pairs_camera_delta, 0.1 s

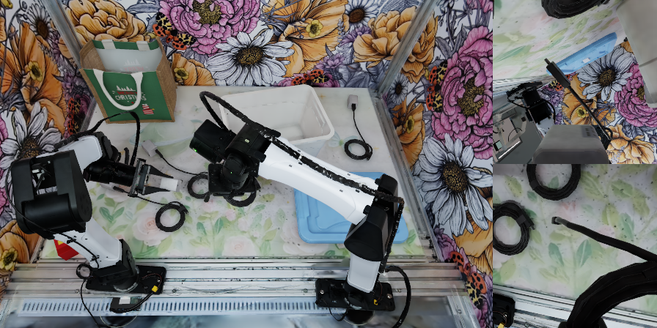R -51 63 727, -22 37 90, 97 1 24, 15. L -219 54 811, 90 23 37, 20 -97 10, 34. Camera 844, 2 -55 -83

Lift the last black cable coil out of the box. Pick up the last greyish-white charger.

R: position x=+8 y=+23 z=+27 rotation rx=-2.3 ry=+5.2 rz=-3.6 grip=-15 | L: position x=+0 y=+0 z=+0 rotation rx=+0.0 ry=+0.0 rz=-0.1 grip=-34
